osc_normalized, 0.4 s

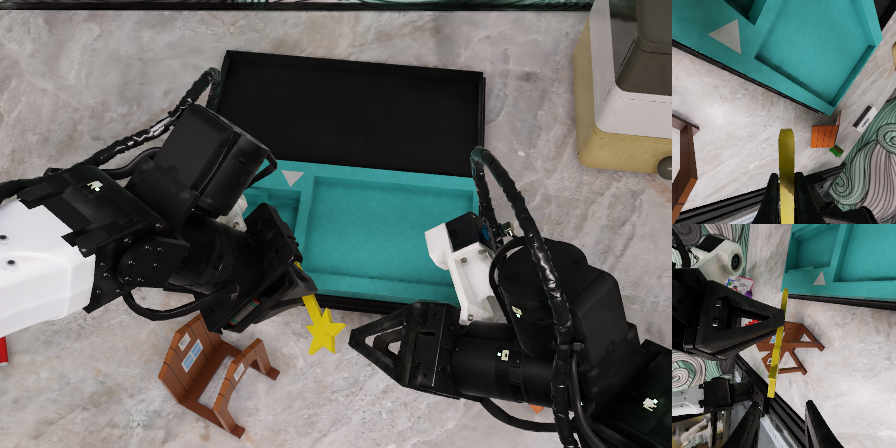R 191 -37 153, 30 81 -50, 14 -55 -82, 31. L 251 30 130, 14 -54 -83, 44 -71 55, 9. Camera -24 -11 731, 50 1 -87, 1 -100 -1

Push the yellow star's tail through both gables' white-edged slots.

[-0.009, 0.036, 0.020, -0.054, 0.089, -0.066, 0.31, 0.004, 0.003, 0.004, -0.002, -0.005, 0.001, 1.00]
